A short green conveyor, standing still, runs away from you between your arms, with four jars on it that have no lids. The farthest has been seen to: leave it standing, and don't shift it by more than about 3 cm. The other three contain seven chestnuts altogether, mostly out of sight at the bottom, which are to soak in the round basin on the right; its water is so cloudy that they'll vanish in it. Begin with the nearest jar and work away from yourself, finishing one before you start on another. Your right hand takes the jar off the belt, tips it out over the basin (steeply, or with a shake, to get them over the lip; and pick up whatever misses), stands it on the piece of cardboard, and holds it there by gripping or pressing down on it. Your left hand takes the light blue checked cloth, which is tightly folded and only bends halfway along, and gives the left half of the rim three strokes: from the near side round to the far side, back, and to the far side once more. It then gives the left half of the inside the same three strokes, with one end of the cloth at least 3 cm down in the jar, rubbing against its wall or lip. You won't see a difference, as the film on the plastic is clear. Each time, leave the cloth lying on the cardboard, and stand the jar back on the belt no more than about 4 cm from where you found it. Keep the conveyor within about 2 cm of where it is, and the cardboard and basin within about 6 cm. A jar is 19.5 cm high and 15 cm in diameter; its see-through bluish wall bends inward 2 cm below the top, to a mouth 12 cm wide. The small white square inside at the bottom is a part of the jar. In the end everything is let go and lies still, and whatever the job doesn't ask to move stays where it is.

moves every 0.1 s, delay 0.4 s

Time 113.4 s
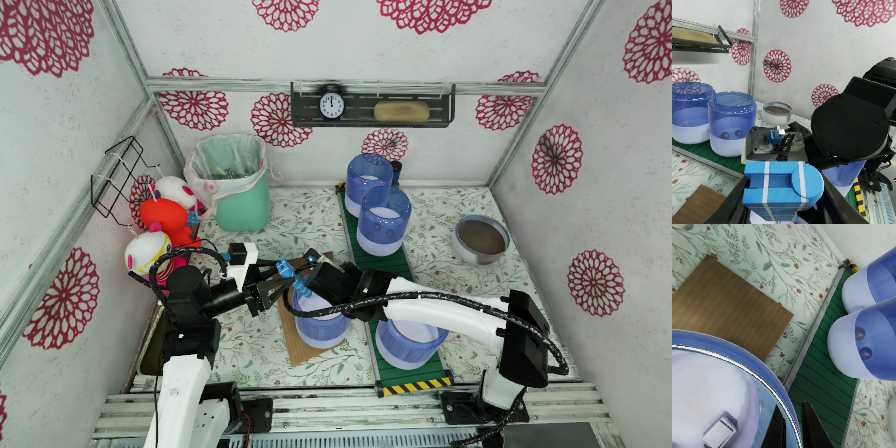C552 R507677352488570571567453557010 L478644337588508547548479415045

R502506500 L475541526461480522490
R502506500 L477545523460481523490
R502506499 L481548521460482523490
R502506499 L482550521461481522490
R502506499 L486554517460480522490
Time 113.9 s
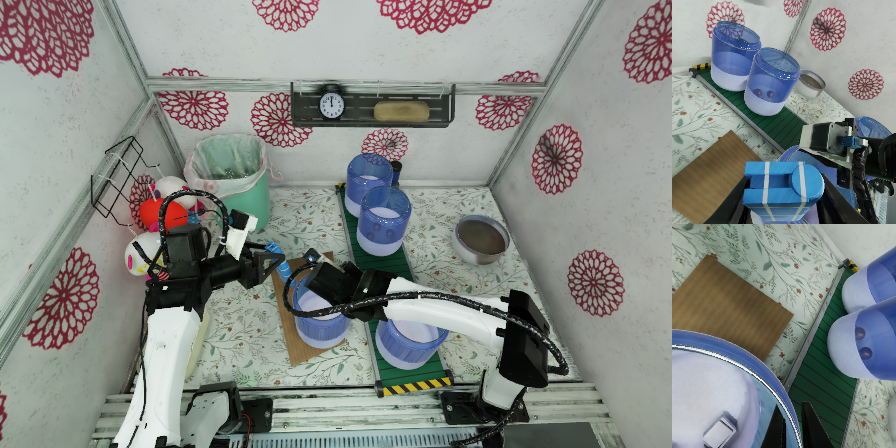C552 R507677352488570571567453557010 L469653352570547553571459442045

R502506499 L488554515460480522490
R502506500 L491555513460480522490
R502506499 L491555510460479522490
R501506500 L494556506459479523490
R501506500 L496555502459479523490
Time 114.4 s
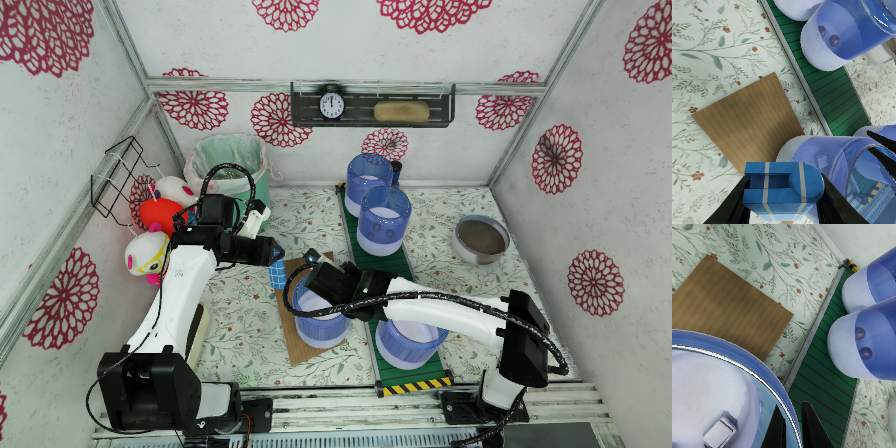C552 R507677352488570571567453557010 L467671361548582533587460473045

R501504503499501499492 L500555500460480523490
R501502506500502500492 L503554498461481522490
R499490509501502503492 L505551497466485518490
R497477512502503506492 L505547497472489514490
R501474510502503505492 L501537492479493509490
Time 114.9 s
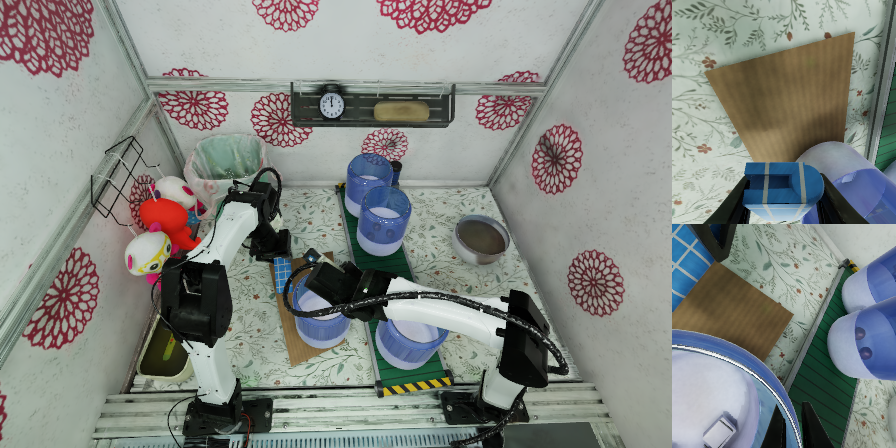C552 R507677352488570571567453557010 L469697371520598492598481509045

R504472507502502504492 L498528491485496505490
R506473503502500501492 L496517488488498504490
R507474500 L496511489490498503490
R507474500 L495505490492498503490
R506473501503499500492 L495502488492498503490
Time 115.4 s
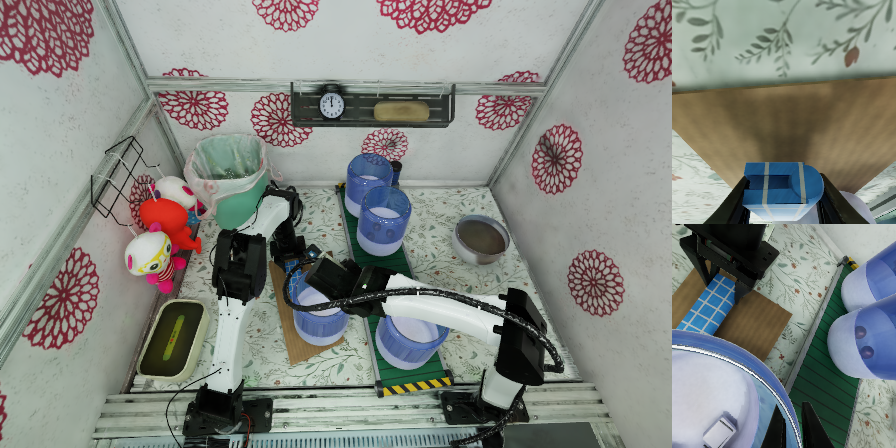C552 R507678354489570570570456555010 L472716375512595471598494520045

R506473501503499500492 L496500488492498503490
R506473501503499500492 L496500488492499503490
R505473501503499500492 L496500488493499503490
R505473501503499500492 L496500488493499503490
R504475501503499501492 L496500488493498503490
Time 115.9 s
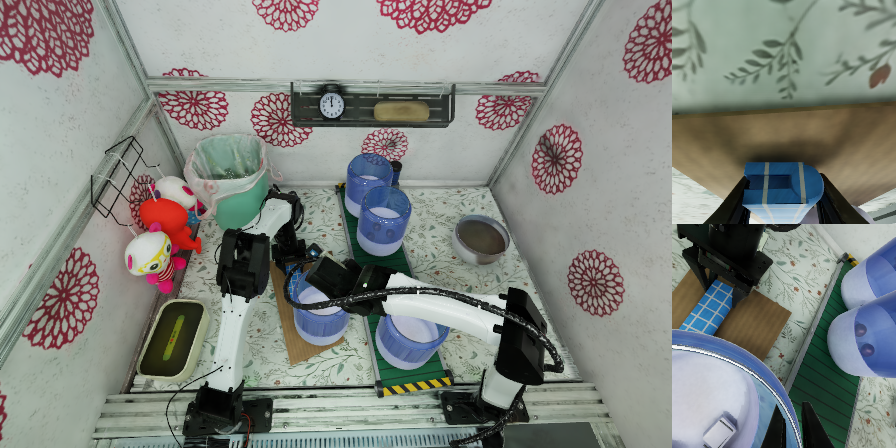C552 R507678354490571570571456555010 L472718375512594469598495520045

R503479502504498501492 L496500490494499503490
R503484501503499501492 L497499494496499502490
R501490501 L499498497
R500497502
hold
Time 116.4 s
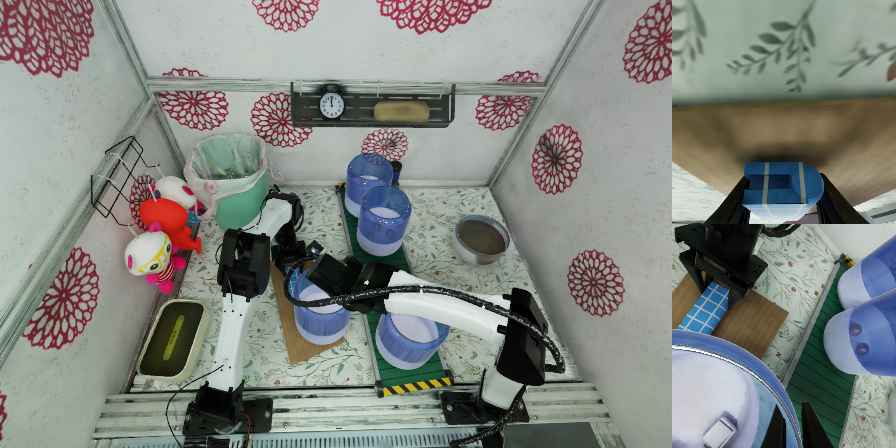C552 R508673354489570570570455555010 L471719372510593463598498522045

R500502501
R500502501
R500502501
R499502501
R499502500
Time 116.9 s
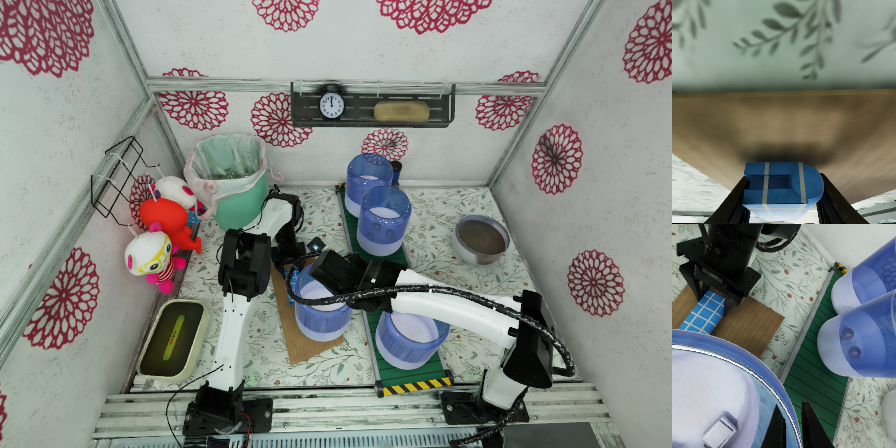C552 R509670354489569571570455555010 L471718371510592462597499522045

R499502500
R499502500
R499502500
R502500500499501499492 L500500501501500500525
R505498500498501498492 L500500501501500500525
R512492504497505500492 L500500501501500500523
R519486509496509501492
R529482517496514504492
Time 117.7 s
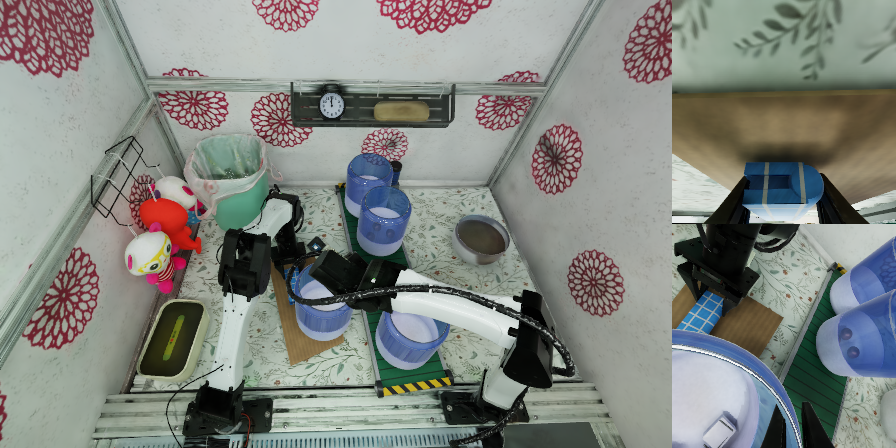C552 R509670354489569572570454555010 L471718371510592462597499522046

R536481522496517505492
R544486524496518505492 L499497501501500501500
R548489523496517505492 L498494502502500501500
R551493519497515503492 L496484505505500502500
R552494515497514503492 L496474509509500503500
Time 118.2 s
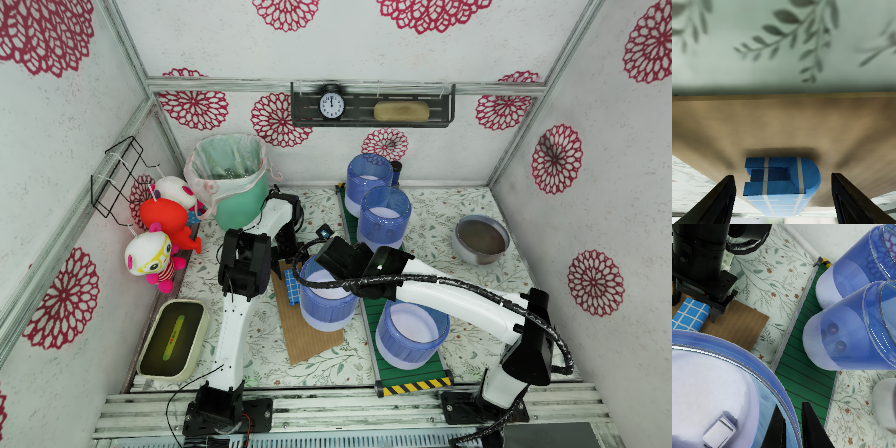C552 R518664362498570572579457544010 L471718372510592463597499522069

R551498509498511501492 L497464512512500503500
R550505505497510499492 L497454515515500502500
R546510501496507497492 L499457514514500501500
R542510501497505496492 L501463511512500501500
R540509500498504495492 L501476506507500500500
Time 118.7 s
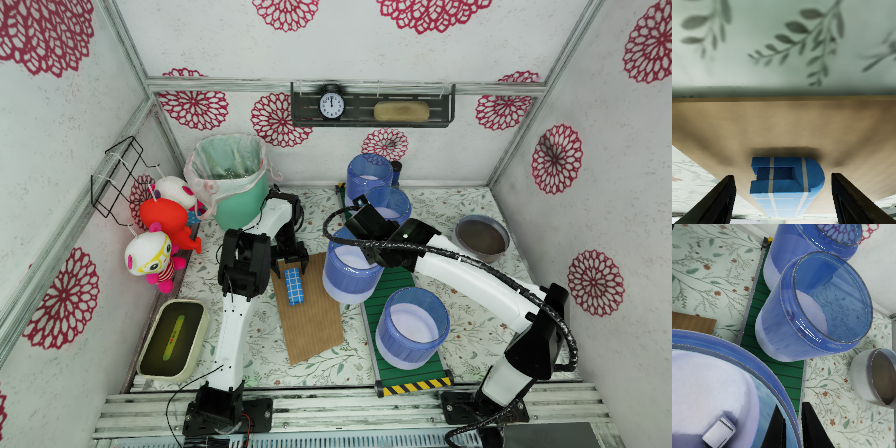C552 R537660372511570571587459527010 L470716373507594466598501522069

R539507500499503496492 L502484502504500500500
R534507501500502497492 L503488501
R529507501501502497492 L503488501
R519511501 L502488501
R511514501501500499492 L502488501
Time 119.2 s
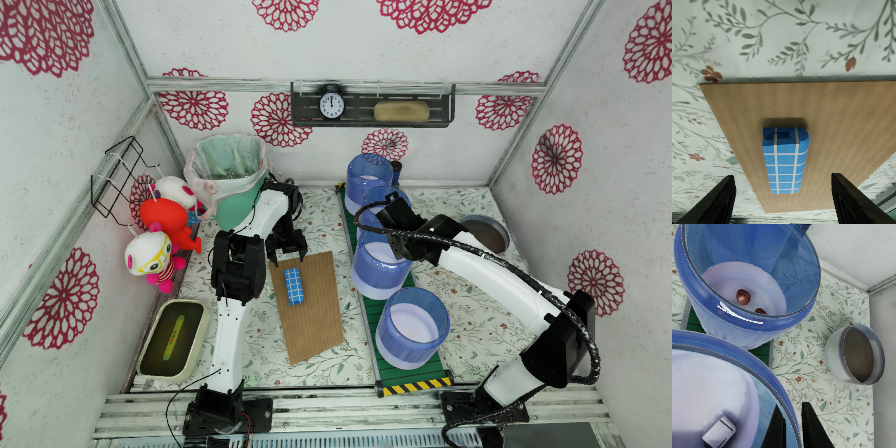C552 R556664374523571566588455518010 L469707377506597477597499523069

R505516500 L502489501
R502515499 L502490501
R501511498500499500492 L501494501
R501508497 L500498500
R501503498
